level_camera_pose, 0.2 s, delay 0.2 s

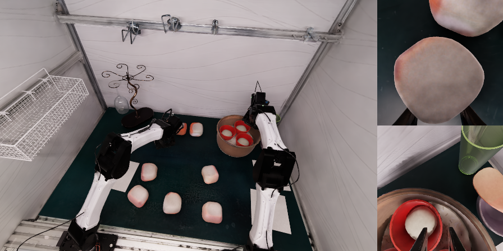R 366 642 643, 27 80 53, 80 12 -59, 24. L -114 773 591, -17 90 40, 94 3 33, 51. Camera 804, 3 72 69, 100 -4 0
R592660411527580553580512441024 L472693398483590540594503533051

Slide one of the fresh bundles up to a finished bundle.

L471692401485589544594500533050
